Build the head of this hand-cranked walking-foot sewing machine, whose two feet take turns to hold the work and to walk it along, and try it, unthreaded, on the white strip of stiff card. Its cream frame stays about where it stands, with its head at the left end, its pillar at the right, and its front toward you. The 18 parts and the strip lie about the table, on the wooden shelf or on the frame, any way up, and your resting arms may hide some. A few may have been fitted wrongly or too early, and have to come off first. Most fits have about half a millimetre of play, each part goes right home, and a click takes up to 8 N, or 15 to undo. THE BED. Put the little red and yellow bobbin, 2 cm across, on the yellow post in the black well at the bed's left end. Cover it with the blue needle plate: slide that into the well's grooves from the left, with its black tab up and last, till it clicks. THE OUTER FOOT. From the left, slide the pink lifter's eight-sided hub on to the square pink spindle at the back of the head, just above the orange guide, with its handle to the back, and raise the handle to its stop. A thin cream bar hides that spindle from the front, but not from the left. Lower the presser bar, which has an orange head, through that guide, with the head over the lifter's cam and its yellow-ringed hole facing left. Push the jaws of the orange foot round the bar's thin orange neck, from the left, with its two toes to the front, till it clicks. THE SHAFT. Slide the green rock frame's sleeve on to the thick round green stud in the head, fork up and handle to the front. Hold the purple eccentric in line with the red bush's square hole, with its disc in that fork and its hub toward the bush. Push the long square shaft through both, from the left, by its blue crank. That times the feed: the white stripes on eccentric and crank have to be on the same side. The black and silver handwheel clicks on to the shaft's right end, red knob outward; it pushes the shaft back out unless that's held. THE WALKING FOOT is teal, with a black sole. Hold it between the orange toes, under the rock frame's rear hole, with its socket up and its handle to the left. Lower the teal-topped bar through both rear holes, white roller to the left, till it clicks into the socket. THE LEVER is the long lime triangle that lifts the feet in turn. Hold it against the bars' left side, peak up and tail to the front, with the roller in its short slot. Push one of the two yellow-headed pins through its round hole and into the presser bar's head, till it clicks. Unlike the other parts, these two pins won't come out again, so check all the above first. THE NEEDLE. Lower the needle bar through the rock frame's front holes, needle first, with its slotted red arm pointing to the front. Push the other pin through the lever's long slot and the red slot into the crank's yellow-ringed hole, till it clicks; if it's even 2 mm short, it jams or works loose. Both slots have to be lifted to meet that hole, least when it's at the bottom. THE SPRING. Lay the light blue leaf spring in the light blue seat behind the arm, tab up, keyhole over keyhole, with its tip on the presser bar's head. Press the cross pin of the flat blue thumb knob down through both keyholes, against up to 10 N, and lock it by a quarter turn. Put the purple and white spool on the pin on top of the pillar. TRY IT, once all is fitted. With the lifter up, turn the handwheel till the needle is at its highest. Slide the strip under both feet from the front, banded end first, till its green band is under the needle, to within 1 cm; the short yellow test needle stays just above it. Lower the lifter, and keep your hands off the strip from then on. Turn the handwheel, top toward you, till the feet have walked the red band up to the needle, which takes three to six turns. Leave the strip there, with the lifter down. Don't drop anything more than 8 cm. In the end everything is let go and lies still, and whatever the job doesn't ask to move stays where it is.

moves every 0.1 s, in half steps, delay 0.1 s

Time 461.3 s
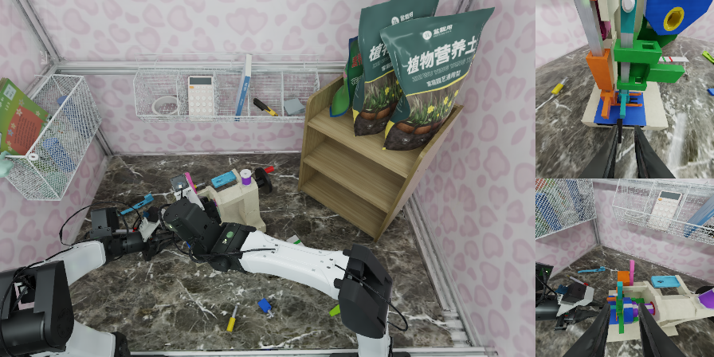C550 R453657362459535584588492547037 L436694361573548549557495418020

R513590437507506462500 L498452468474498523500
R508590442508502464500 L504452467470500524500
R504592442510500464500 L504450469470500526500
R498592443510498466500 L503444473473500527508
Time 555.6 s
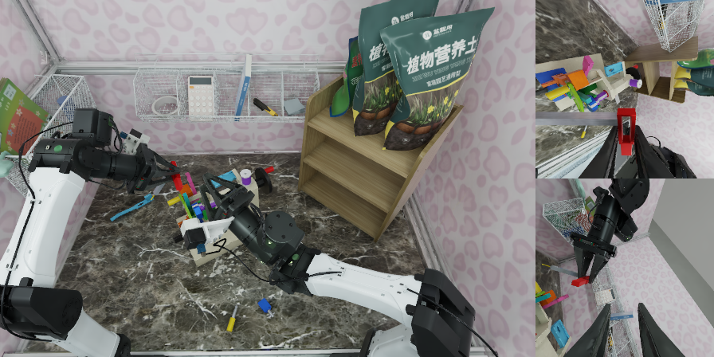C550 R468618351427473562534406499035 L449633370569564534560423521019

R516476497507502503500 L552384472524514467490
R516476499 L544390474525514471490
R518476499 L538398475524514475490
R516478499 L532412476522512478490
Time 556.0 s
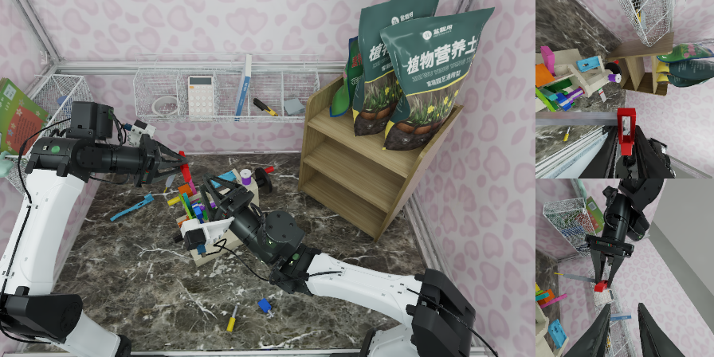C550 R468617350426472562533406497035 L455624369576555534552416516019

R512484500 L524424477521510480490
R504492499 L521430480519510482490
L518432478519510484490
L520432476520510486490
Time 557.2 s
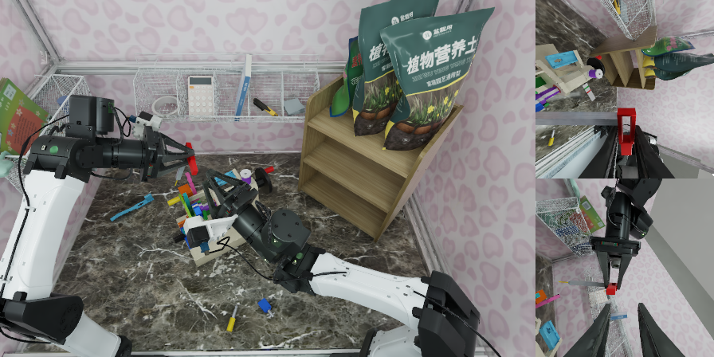C550 R470614350427469562535407495035 L461615366583546533545411509019

L505456485517506491490
L505460485515506493490
L503466485513506494490
L502476487509504496490
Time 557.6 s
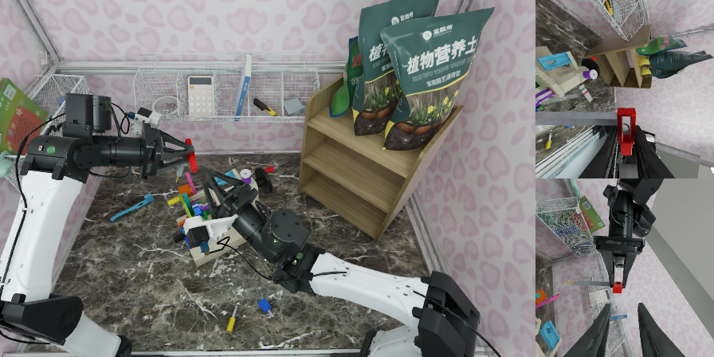C550 R470614350427469562535407495035 L462612366585542533543410505019

L501486492
hold
hold
L499506504
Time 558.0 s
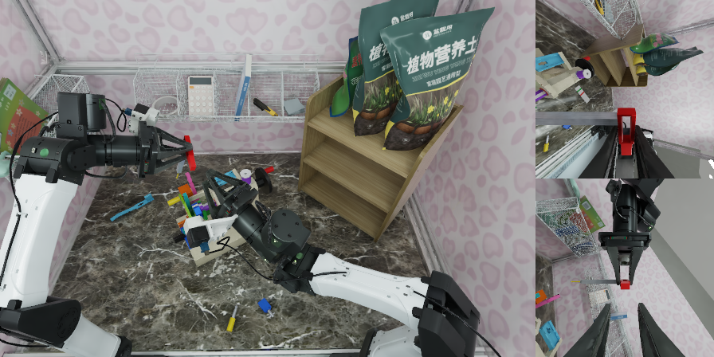C550 R470614350427469562535407495036 L462609364586539533541409501019

L499506504
L499506504
L499506504
L499506504
L498506502
L498506502
L500504502
L500504502
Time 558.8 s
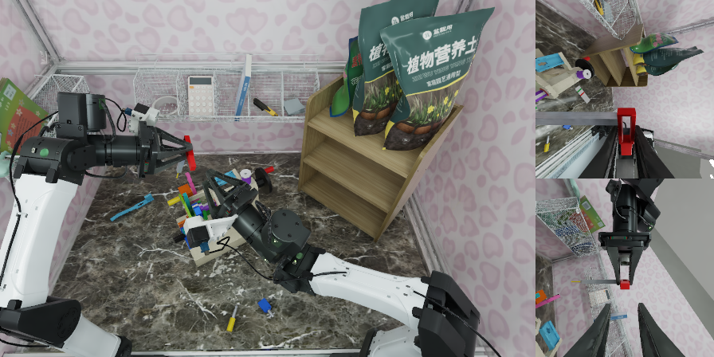C550 R470614350427469562535407495036 L462609364586539533541409501019

L500504502
L498504502
L498504502
L500504502
R490494512 L500504502
R482488522502502500500 L500504502
R481484520 L498504502
R483480519 L500504502
R487478517504502501500 L500504502
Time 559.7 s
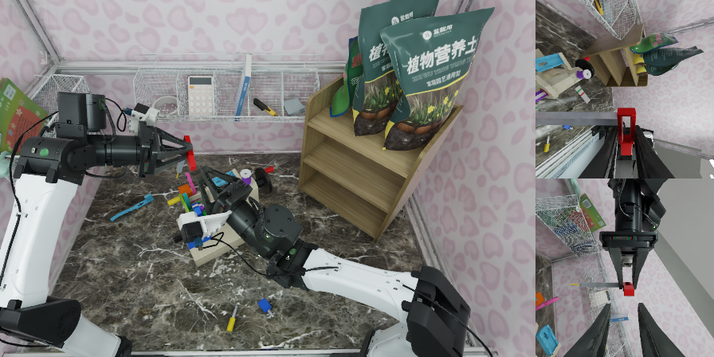C550 R468614353428470562535406495036 L462609364586539533541409500019

R485480519 L500504502
R487488517 L498504502
R490488514
R492484512
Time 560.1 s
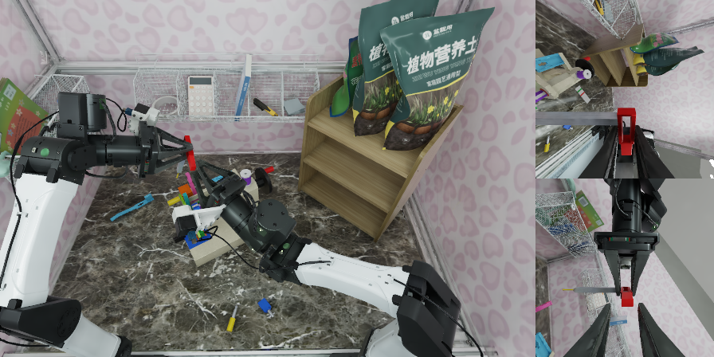C550 R465612355428469562535407494036 L462609364586539533542409501019

R490482512
R488486512
R488494510
R492500510
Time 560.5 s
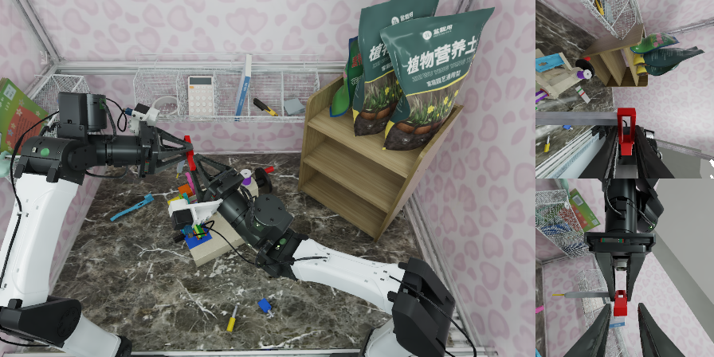C550 R464610357429467562537407492036 L462609364586540533542409501019

R495502505
R497502505
R496500503
R496500503
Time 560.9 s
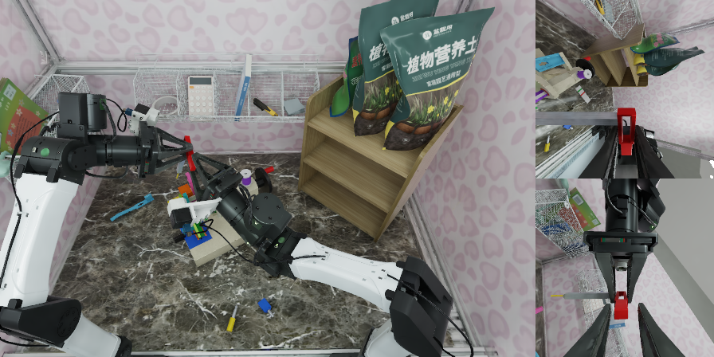C550 R463610357429467562536407493036 L462609364586540533542409501019

hold
hold
hold
hold
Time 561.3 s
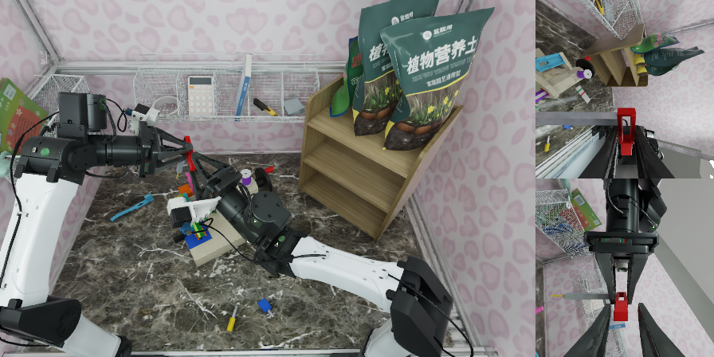C550 R463610358428468562535407493036 L462609364586540533542409501019

hold
hold
hold
R502500500500500502465
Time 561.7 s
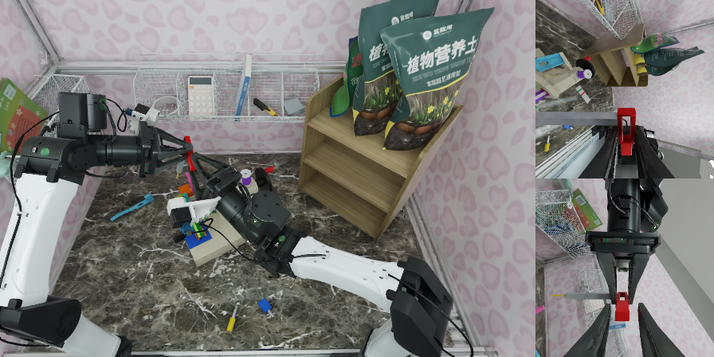C550 R463610358428469562535407493036 L462609364586540533542409501019

R500500500500500502465
R502498500502500502486
R502496500502502502486
R502496500502502502486
R502496500
R502496500
R502496500
R502496500
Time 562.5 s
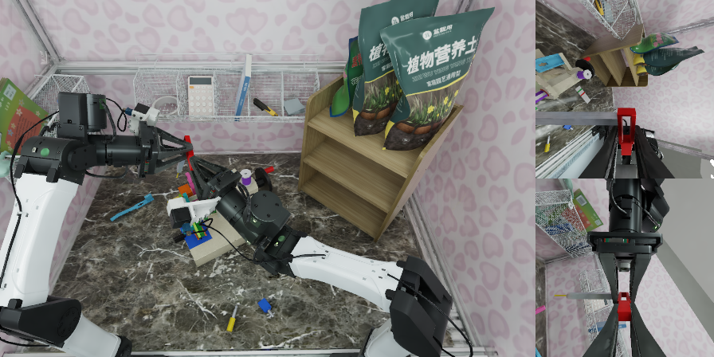C550 R463610358428469562535406494015 L462609364586539533542409500019

R502496498
R502496498
R502496498
R502496498
R502496498
hold
R504496499
R504498499
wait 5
L500502500498498500528
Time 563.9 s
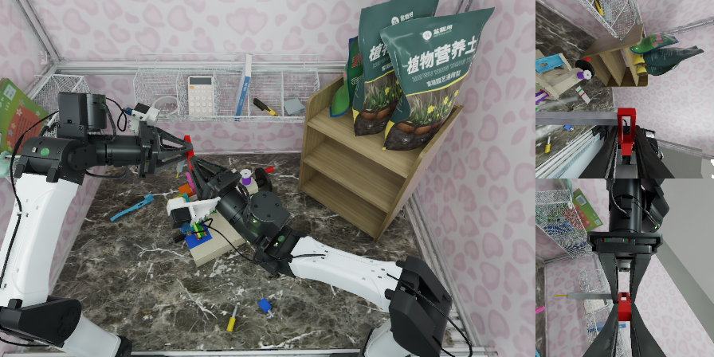C550 R463610358428469562535407493015 L462609364586539533542409500019

L500502500498498500528
L500500500498500500522
R498506502 L500492500
R496508503494498499490 L502490500
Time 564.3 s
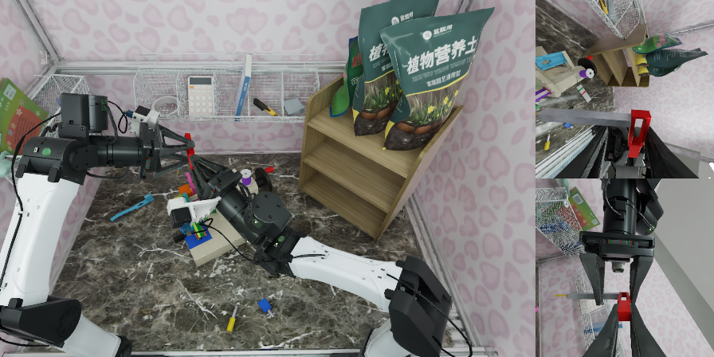C550 R463609358429466562535407490015 L462610364585541533542409503045

R496508503494498499490 L502490498
R496508501494498499490 L502490498
R496508501494498499490 L502490500
R498508502 L502492500
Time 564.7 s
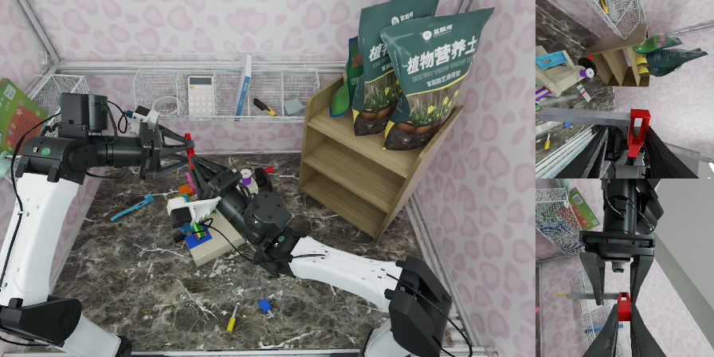C550 R463609358429466562536407491015 L462610364585541532542409504045

R498506502 L502494500
hold
hold
hold
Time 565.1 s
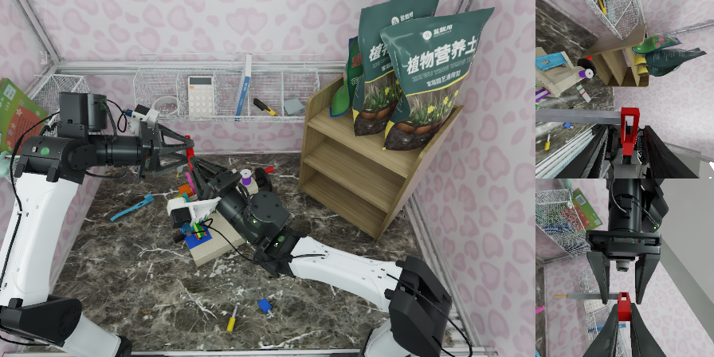C550 R463610358428469562535407493015 L462610364585541533542409503045

R502494500
R502494500
R502494498
R502494498
R502494498
